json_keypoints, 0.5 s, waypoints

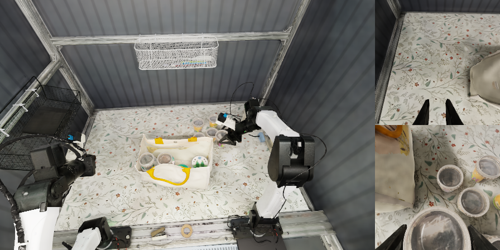R 370 -220 155, 19 67 -72, 95 -31 -4, 69. L 225 322 262, 75 0 -66, 0 -100 0, 21. Camera -115 -22 825, 64 -4 -76, -7 -100 -1
{"right": {"points": [346.7, -299.9, 241.5, 327.3, -205.7, 156.9, 412.2, -233.9, 153.4]}, "left": {"points": [135.0, 321.9, 340.7, 225.3, 301.3, 261.7, 225.2, 342.5, 261.6]}}

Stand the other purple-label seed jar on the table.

{"right": {"points": [351.6, -305.5, 178.0, 334.6, -209.1, 97.0, 414.3, -233.5, 94.2]}, "left": {"points": [135.0, 321.7, 340.7, 225.3, 301.3, 261.5, 225.1, 342.6, 261.5]}}
